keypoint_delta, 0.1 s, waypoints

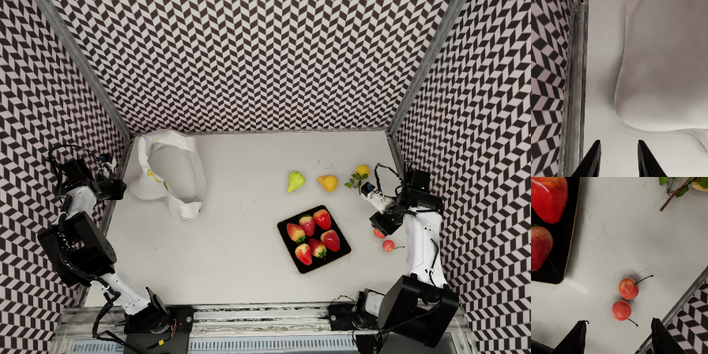R 340 822 368, -5 96 29, 77 -15 62, 54. L -526 862 516, 1 79 61, 100 0 -1, 32. Camera 978, -2 84 54, 100 2 0

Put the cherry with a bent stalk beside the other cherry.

R475454505497493537511480528 L500500500505499500496499500
